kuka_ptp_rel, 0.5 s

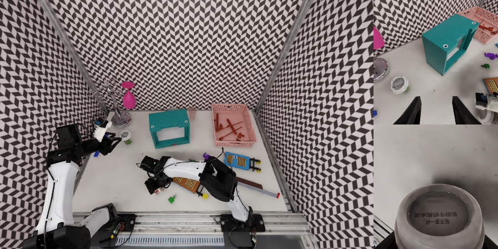R joints 66 119 87 -45 -10 31, 156 109 36, -7 27 -96, 58 -77 -26, 79. L joints 18 60 65 -48 43 34, 296 278 287, 71 -49 -50, -57 -82 0, 38. Camera -119 -55 878, 64 1 -77, 0 -100 -1

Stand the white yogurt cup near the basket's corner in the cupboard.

R: PTP_REL {A1 -0.03, A2 -0.03, A3 0.07, A4 -0.34, A5 0.02, A6 -0.03}
R: GRIP(68.1)
L: GRIP(38.7)
